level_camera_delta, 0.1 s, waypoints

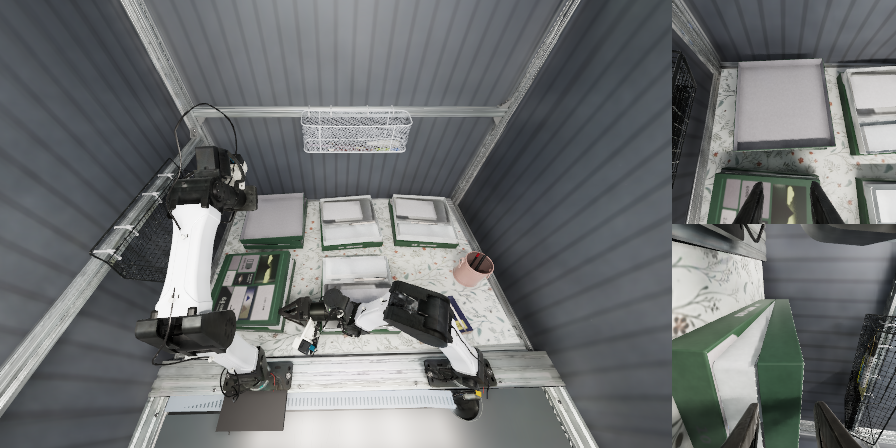R -168 705 203, -99 11 -1, -11 -99 0, 37. L -269 449 459, -2 74 67, 100 0 3, 29. Camera 798, 0 78 63, 100 1 0

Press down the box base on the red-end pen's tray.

R521437506498501498499 L501537472487499499501
